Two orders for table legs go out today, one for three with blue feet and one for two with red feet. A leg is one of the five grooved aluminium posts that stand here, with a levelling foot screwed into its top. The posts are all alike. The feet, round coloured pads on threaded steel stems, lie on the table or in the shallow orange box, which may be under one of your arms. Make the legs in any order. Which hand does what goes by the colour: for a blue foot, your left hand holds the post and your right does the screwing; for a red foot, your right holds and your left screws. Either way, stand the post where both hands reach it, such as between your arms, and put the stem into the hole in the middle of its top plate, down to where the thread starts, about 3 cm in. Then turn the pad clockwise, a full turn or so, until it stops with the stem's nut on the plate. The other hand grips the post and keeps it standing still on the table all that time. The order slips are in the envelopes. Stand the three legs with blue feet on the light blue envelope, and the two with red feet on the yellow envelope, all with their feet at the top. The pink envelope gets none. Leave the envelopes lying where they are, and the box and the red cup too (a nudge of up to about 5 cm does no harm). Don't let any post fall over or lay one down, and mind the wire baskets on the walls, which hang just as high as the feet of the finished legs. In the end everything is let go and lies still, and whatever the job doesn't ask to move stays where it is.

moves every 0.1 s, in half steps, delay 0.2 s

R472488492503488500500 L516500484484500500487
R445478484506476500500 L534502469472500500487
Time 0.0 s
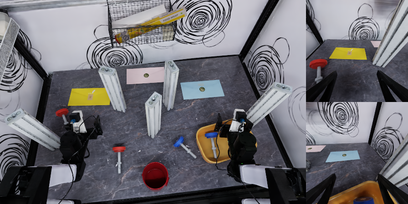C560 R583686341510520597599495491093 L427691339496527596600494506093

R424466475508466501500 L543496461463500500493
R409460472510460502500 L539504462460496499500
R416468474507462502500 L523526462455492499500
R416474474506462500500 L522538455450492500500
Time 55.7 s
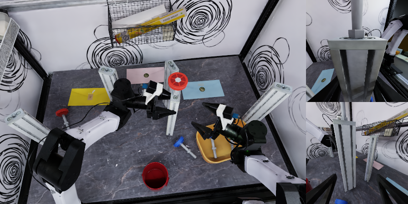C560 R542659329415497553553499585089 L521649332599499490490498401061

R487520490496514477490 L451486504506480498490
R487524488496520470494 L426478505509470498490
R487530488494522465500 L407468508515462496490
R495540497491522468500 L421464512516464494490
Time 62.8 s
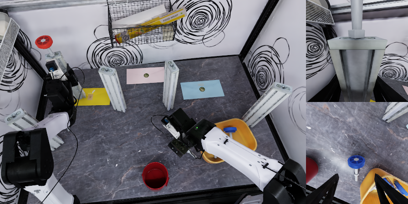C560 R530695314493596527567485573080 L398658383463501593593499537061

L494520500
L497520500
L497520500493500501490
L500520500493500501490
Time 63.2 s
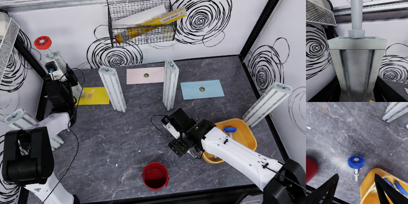C560 R530695315492596527567485573080 L397657383462498592592498538061

L500520500493500501490
L498522501493500501490
L498526501493500501490
L498524501493502501530
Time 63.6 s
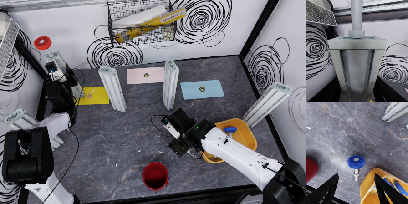C560 R530695315492596527567485573080 L397657383461498592592498539061

L500524500492500499530
L501528502490502498523
L508548504483502496500
L509556505479504494500
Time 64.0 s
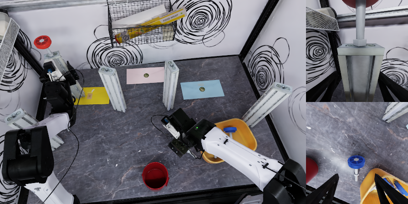C560 R530695315492596527567485573080 L396654383461492592592498539089

L508562506476504494500
L508564506475504492500
L508562506476502494500
L519558479478502495500
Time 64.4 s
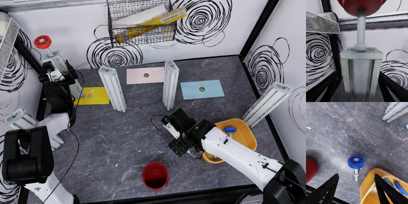C560 R530695315492596527567485573080 L396653382460490591592498540089

L527550451482502494500
L539534428486504496500
L548490420497506497500
L548458423507506499500
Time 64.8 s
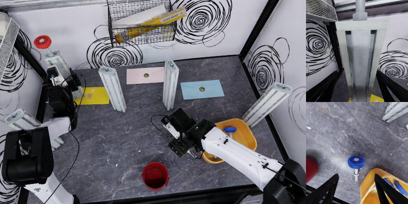C560 R530695315492596527567485573080 L397664378461501592592501539089

L558456436510512499500
L570468446509520498500
L582476455507528499500
L589478459506534498500
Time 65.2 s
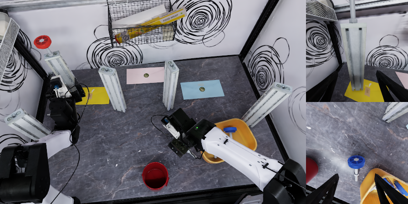C560 R530695315492596527567485573080 L406663366466502594594501534089

L594472463507538499500
L595472464507538499500
L597474463506540498500
L598478462506540498500
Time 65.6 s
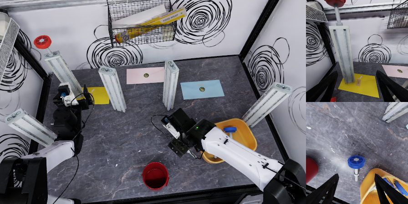C560 R530695315492596527567485573080 L416663360477502597597501523089

L593480461506540498500
L591484463503538497500
L583484465503536497500
L575484468503532497500
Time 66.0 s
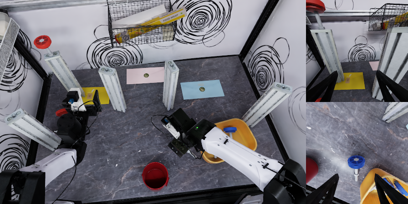C560 R530695315492596527567485573080 L432661354498501600600501502089

L552490478500522497500
L544494481500520497500
L541494484499518498500
L543494482499518498500
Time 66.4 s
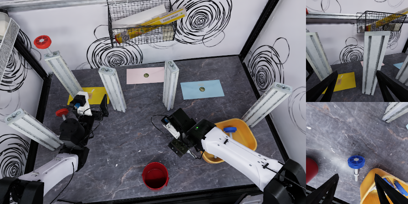C560 R530695315492596527567485573080 L441660350511499599599501489089

L538492483500516497500
L531496484499514498500
L526498491497512497500
L527494495499510498500
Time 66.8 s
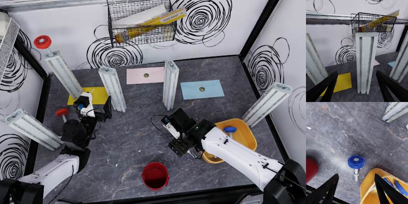C560 R530695315492596527567485573080 L446659349517498598598501483089

L528494500499510498500
L527494504499510498500
L519494505499508498500
L515492506500506497500
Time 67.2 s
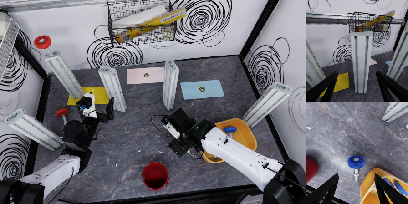C560 R530695315492596527567485573080 L449660348521499598598501479089

L515490506500506497500
L514488504500506497500
L514486504500506497500
L512486505500506497500
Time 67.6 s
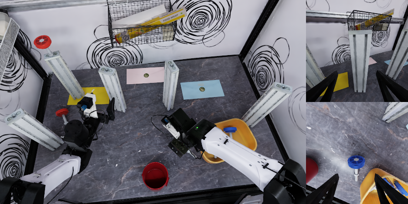C560 R530695315492596527567485573080 L450661348522500598598501478089

L511488504
L506496500
hold
hold
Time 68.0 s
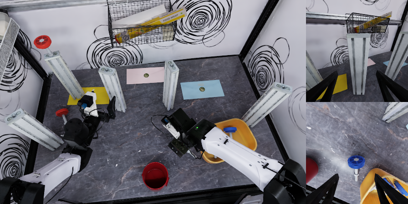C560 R530695315492596527567485573080 L451659349524499597597500476089

hold
L500494500
L499494498
L499492498
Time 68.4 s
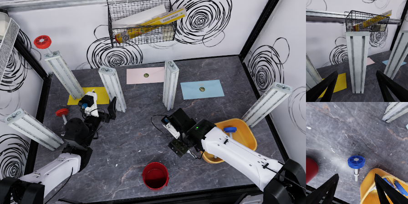C560 R530695315492596527567485573080 L451660349524500597597499476089

L499492498
L500494500
hold
hold
hold
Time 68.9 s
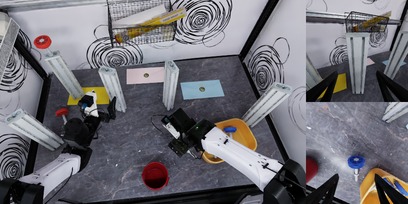C560 R530695315492596527567485573080 L451659349524500597597499476089

hold
R497522505 L505498525
R495546509 L513496549
R492566515 L518500571
R490578519 L519510575
R488574523 L516516565
R489564525 L512516558
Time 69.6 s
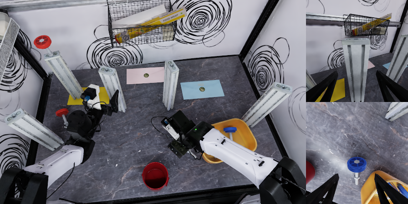C560 R529700315492596527567485573080 L454656357526498597597499474089

R491548523 L506520545
R493540519 L504522536496496501500
R495530512 L500526521494496502500
R499524508 L497526513493496501500
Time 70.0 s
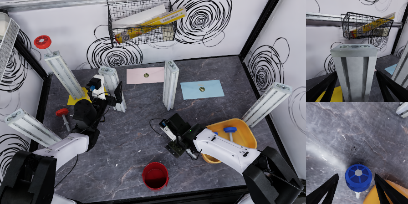C560 R528708317492596527567485573080 L457655365526496596597500474089

R502520506 L496524508494496502500
R504518502 L496524508494498502500
R504518502 L498524507494498502500
R506520500 L497526505493498501500
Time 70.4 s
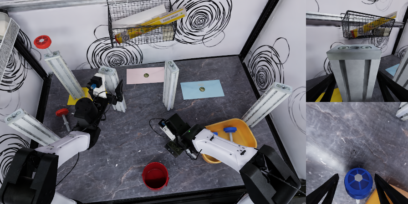C560 R527709318491595528567485573080 L457655367526496597597499474090

R506516500497498497460 L497524505494498502460
R504508502499498498460 L497516503496498501460
R499504498498498501478 L496508501498498501469
R495504494497498503482 L498508501498500501480
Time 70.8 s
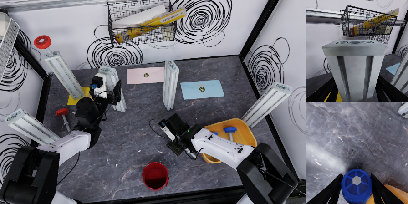C560 R528711319493596528567483572059 L457657367525498597597499475066

R495504494498498501482 L500508500498500501479
R495504494498498501482 L500506500498500501479
R495504494 L500506500
R495504494 L500508500
R495478494 L500488500
R496454493 L500470500
R496424493 L499454498
R496394498 L499438496
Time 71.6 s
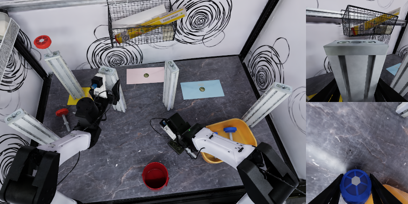C560 R528711319493596529567483572058 L457657368525498597597499475061

R495390509507500502490 L498440491
R499406511510502502490 L498440491509500498490
R507434505507502499490 L498438491513500497490
R511450501505502496490 L498438491513500497490
